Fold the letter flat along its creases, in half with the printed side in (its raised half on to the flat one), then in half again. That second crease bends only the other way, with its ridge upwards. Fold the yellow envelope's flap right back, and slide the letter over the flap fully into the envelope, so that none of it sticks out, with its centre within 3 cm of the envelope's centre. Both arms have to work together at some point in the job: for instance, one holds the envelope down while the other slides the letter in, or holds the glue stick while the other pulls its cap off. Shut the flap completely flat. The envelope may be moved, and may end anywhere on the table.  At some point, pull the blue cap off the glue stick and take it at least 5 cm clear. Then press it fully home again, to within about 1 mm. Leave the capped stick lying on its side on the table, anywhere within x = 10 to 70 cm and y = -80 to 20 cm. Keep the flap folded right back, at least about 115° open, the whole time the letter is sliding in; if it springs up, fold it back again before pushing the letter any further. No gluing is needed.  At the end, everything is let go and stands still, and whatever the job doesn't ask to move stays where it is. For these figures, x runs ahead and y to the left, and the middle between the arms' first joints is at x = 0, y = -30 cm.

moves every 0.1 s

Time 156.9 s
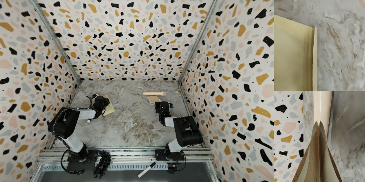C551 R547696382485541590507591460002 L430704388502558582570441541044

L508514511
L509510513503500499500
L511508513504501499500
L509504509504501499491
L506500506503501499491
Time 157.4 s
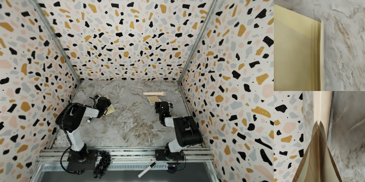C551 R547696382485541590507591460002 L432711391501559581570441541038

L504495503503500499482
L504494503503500499482
L503495502502500499482
L503496501502501499485
L503497501502501499488
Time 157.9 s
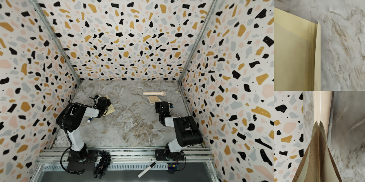C551 R547696382485541590507591460002 L432710392501557582569440541008

L502498500501501499492
L501500499
L500501498
L500501498
L500501498
L500501498
L513503492496503506500
L524504485493506513500
